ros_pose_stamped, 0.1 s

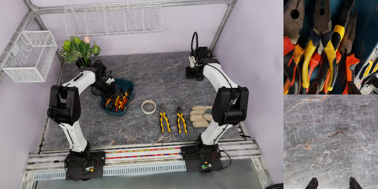R 418 -311 138, 48 0 -88, 0 -100 0, 40. L 332 135 81, -6 -55 -83, 11 -83 55, 34. Camera -178 8 898, 53 -2 -85, -6 -100 -1
right_pose: {position: {x: 0.4182, y: -0.3115, z: 0.1378}, orientation: {x: -0.969, y: 0.002, z: -0.247, w: 0.001}}
right_gripper: {position: 0.0398}
left_pose: {position: {x: 0.3325, y: 0.1353, z: 0.0812}, orientation: {x: 0.956, y: 0.044, z: -0.044, w: 0.287}}
left_gripper: {position: 0.0340}

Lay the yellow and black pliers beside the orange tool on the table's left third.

right_gripper: {position: 0.0399}
left_pose: {position: {x: 0.3383, y: 0.1228, z: 0.0595}, orientation: {x: 0.956, y: 0.051, z: -0.041, w: 0.286}}
left_gripper: {position: 0.0344}
